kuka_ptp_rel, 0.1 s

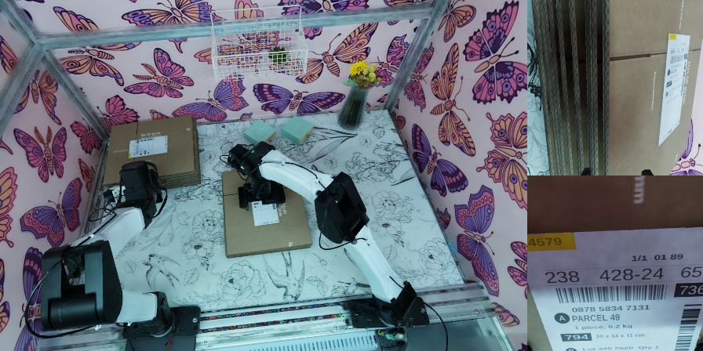R joints 45 139 124 -77 -1 41, 320 23 52, -7 -1 -100, 8 -100 1, 94. L joints 5 84 40 6 -12 -92, 396 375 120, 75 28 -60, 60 9 79, 30. Camera -82 12 876, 53 0 -85, -4 -100 -3

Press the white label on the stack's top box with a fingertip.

R: PTP_REL {A1 -0.02, A2 0.14, A3 0.33, A4 -0.13, A5 0.04, A6 -0.01}
R: GRIP(94.8)
L: PTP_REL {A1 0.00, A2 -0.08, A3 0.00, A4 -0.13, A5 0.00, A6 -0.02}
L: GRIP(30.1)
